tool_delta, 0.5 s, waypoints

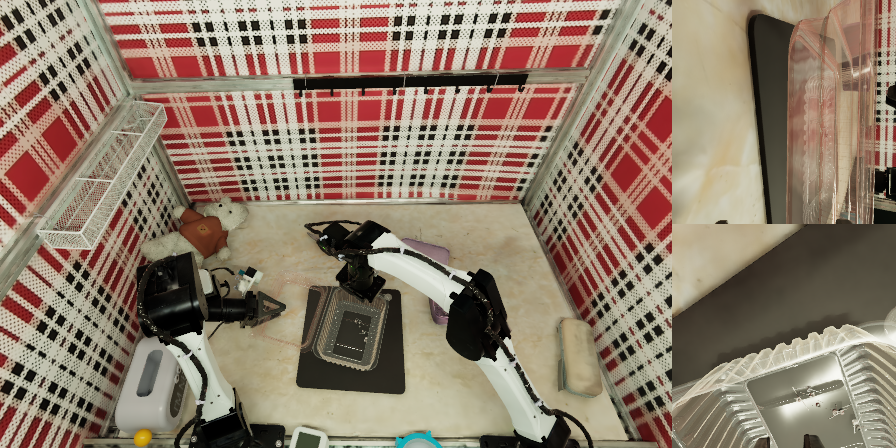R 39 799 466, 2 99 10, 80 4 -60, 17. L -176 850 452, 91 39 17, 41 -91 -11, 47. Camera 899, -2 75 66, 100 3 0

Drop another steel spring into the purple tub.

R480505520492504521501 L500500500500500500501
